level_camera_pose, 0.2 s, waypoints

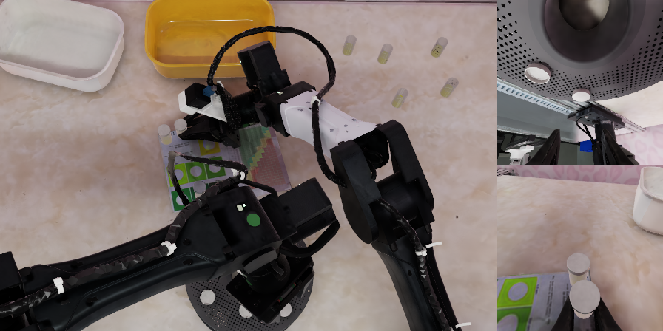R -95 851 424, -91 40 -13, -15 -3 99, 19. L 67 751 104, 31 90 -30, 70 -1 72, 42. Camera 877, 2 92 38, 100 -2 0
R476713356409540487485497599019 L517688276531590470570499572042

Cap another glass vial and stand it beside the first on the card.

R476713355409540487485499599000
